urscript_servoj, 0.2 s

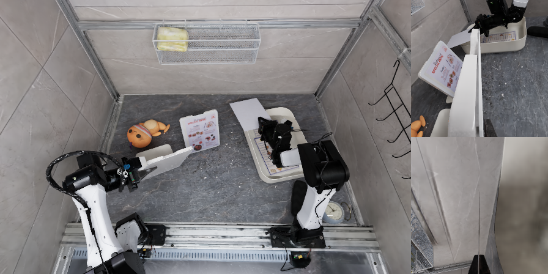R joints 9 113 43 59 -8 89, 492 -203 120, 94 29 -20, -19 -5 -98, 0. L joints 30 51 52 -85 70 99, 179 224 279, 50 -80 -33, -86 -43 -26, 14. Camera -104 28 932, 52 3 -85, 2 -100 -2
servoj([0.1609, 1.9663, 0.7444, 1.0230, -0.1323, 1.5596]) # right
rq_move(254) # right
servoj([0.5208, 0.8954, 0.9162, -1.4788, 1.2189, 1.7309]) # left
rq_move(218) # left

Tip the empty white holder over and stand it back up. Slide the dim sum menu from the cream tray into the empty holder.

servoj([0.1606, 1.7787, 0.7109, 0.9015, -0.1505, 1.5631]) # right
rq_move(255) # right
servoj([0.5689, 0.9083, 0.9730, -1.4333, 1.3097, 1.8785]) # left
rq_move(255) # left
